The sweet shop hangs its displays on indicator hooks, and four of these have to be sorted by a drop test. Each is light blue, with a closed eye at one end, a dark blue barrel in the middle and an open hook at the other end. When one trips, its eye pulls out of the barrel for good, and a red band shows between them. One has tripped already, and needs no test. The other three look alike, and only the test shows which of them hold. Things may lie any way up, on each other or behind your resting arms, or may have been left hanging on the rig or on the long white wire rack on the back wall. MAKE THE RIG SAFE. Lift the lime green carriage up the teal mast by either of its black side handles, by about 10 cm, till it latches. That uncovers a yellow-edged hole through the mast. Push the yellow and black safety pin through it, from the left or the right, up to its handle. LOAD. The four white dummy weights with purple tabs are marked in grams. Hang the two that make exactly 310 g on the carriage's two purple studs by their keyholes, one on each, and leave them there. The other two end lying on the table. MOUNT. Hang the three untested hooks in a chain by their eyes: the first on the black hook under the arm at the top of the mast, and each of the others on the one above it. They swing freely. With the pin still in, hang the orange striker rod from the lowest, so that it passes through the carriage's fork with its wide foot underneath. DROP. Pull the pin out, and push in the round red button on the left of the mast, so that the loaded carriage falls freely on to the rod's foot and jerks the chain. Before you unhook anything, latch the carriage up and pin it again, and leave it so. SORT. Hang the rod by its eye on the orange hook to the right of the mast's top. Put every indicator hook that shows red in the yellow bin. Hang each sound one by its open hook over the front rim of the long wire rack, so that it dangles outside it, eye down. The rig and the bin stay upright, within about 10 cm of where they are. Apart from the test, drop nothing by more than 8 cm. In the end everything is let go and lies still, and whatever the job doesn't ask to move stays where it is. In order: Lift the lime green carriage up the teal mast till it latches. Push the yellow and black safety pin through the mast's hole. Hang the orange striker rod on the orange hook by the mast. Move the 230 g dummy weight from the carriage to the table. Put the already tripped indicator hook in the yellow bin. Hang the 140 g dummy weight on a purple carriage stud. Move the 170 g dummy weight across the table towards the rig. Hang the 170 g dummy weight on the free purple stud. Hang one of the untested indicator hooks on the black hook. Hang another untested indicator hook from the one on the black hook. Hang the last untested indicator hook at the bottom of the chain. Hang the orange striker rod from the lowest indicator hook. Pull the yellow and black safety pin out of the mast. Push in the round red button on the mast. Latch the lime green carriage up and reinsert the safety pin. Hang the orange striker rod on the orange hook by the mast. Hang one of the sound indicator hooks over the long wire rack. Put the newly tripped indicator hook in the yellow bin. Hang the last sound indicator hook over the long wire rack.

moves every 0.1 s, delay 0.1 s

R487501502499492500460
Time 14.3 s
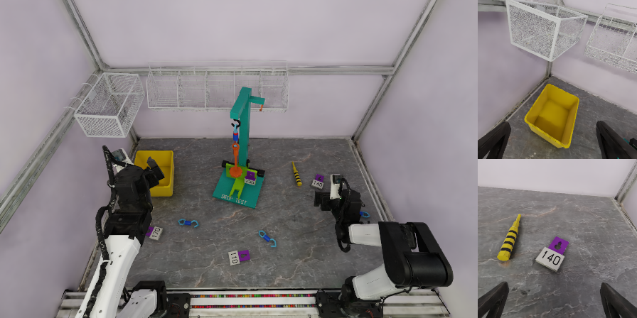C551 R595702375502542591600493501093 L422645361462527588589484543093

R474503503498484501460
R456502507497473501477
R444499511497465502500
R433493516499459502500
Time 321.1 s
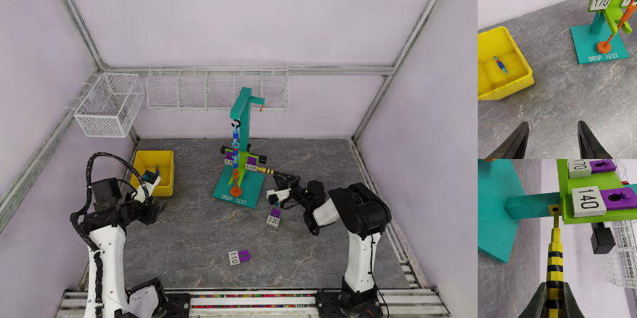C551 R540693389436507576503401512017 L436671344531571564589501455053

R489504505
R490506505
R490506506
R489506506
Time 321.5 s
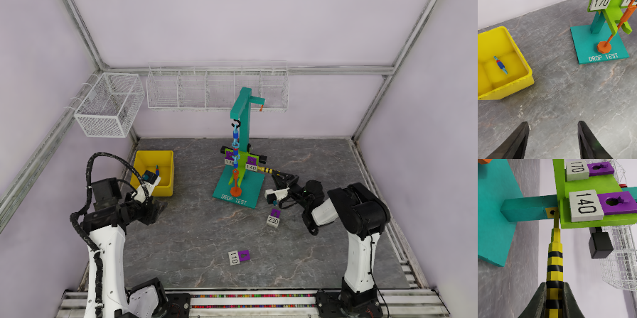C551 R538693389436507576503401511017 L436671344531571564589501455053

R490506506
R491506505
R491506504
R491506504
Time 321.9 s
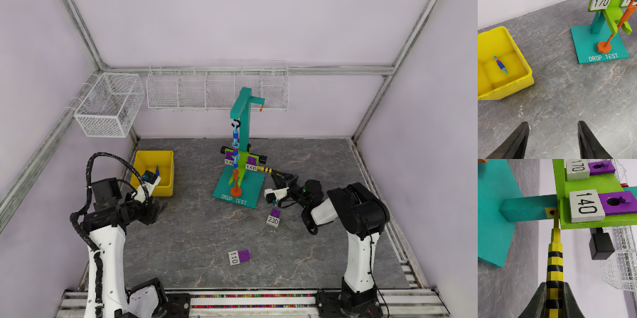C551 R538693390436507577503401511017 L436671344531571564589501455053

R491506504
R491506504
R491505503
R491504501
R491503499499497500490
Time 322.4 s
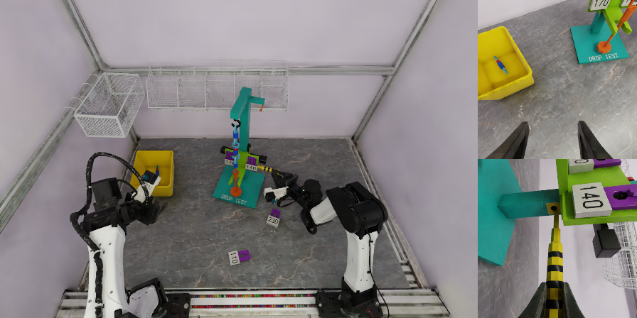C551 R539694391438507578503401511017 L436671344531571564589501455053

R491502498499497499490
R491502498499497499490
R491502498499497499490
R491502498499497499490
R491502498499497499490
R491502498499497499490
R491502498499497499490
R491502498499497499490
R495502497499497499490
R499502497
R501503495
R504503494499497499490
R507504493499497499490
R509505492499497499490
R507505491499497499490
R504505491499497499490
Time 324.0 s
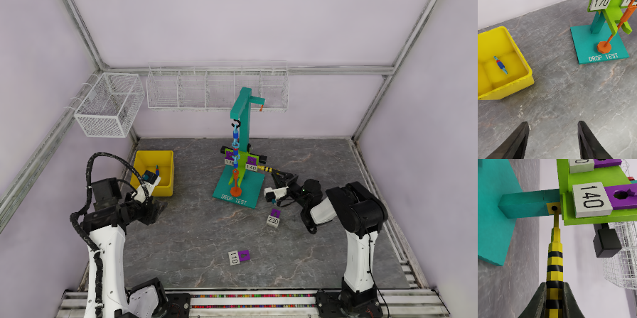C551 R539694391437507578503401511017 L436671344531571564589501455053

R503504493
R504503495
R504503496
R504503497
R503503497
R503503498
R502503498
R502503498
R503503498
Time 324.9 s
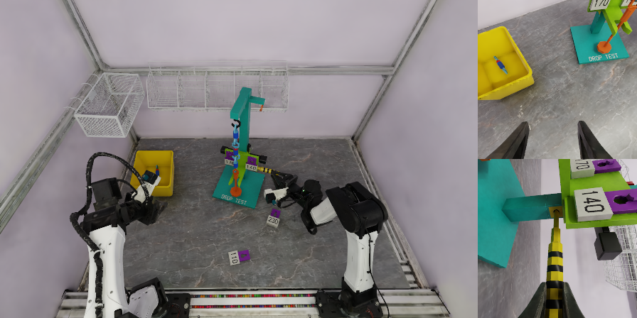C551 R538694390436507577503401512017 L436671344531571564589501455053

R504503499
R503503499
R504503499
R503503499
R503503499
R502502498
R501502498
R501503498
R500502498
R500501499
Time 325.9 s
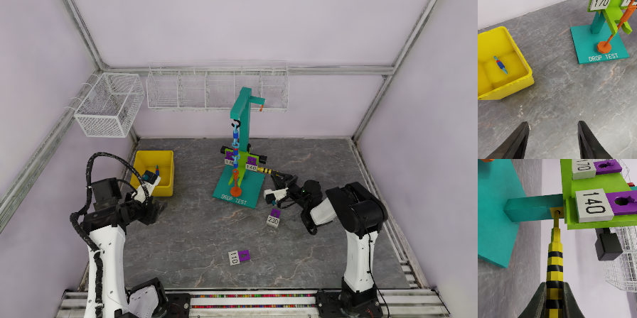C551 R538695390436508577502401512017 L436671344531571564589501455053

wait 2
R499501500
R498501500
R497501500
R496500500
R495500501
R496500502
R495501503
R494500503
R493501504
R491500504
R492500504
R492500504
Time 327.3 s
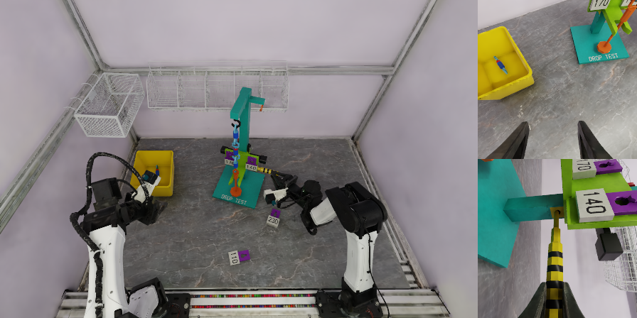C551 R538695390437507577502401511017 L436671344531571564589501455053

R493501503
R493501503
R493501503
R493501503
R494501502
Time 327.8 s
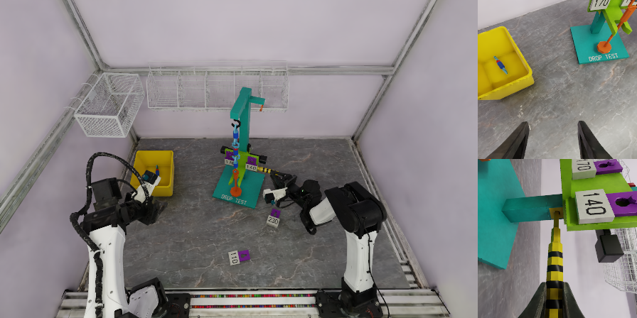C551 R537694391437507577502401511017 L436671344531571564589501455053

R497502500
R499502500
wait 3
R497501500
R495501501
R492501502
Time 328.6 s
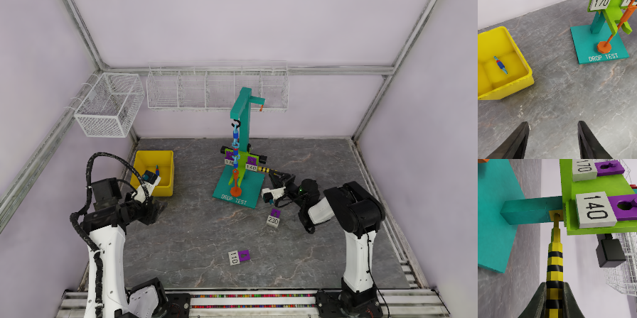C551 R535694391437507577502401511017 L436671344531571564589501455053

R491501502
R491501503
R491501502
R491501502
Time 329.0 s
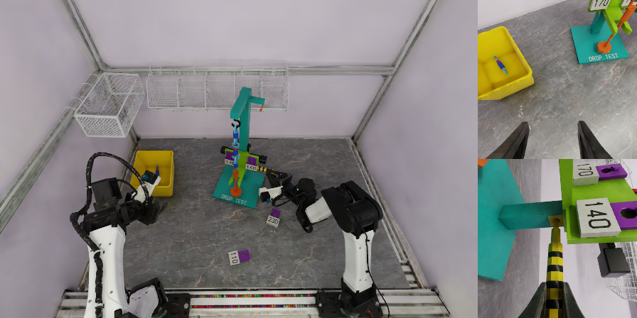C551 R532694392436507577502401511017 L436671344531571564589501455053

R492501502
R492501502
R491501502
R494501502
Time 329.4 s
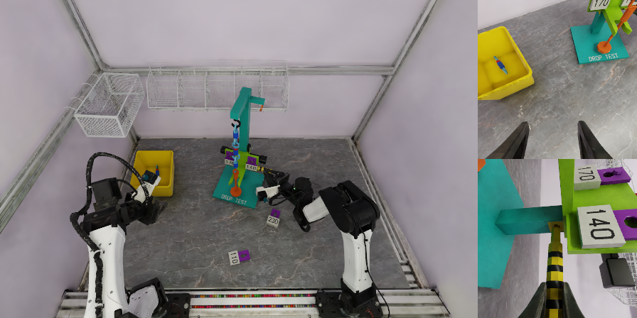C551 R530694393436508577502401511017 L436671344531571564589501455053

R496501501
hold
hold
hold
R499501500499500501528 L500500499
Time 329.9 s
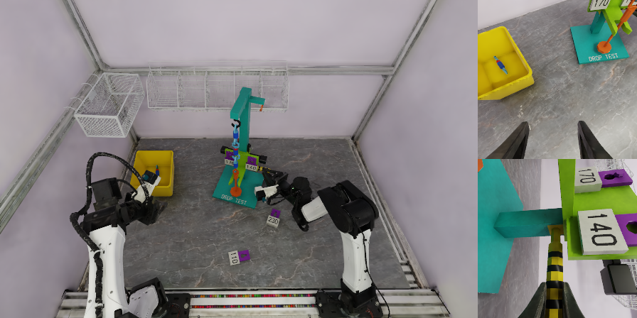C551 R529694393436508577502401511017 L436671344531571564589501455053

R499501500499500501528 L500500498
R507499493499499502520 L500500498
R517492487501500503500 L501500498
R521494478494499506500 L501500498
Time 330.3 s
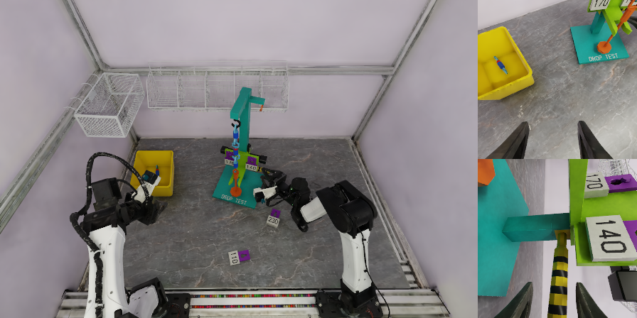C551 R528697392435511575501401515043 L436671344531570564589501455053

R521490473489498509500 L501501498
R511476473481497516500 L501501498
R500472472473495520500
R491471472467494523500
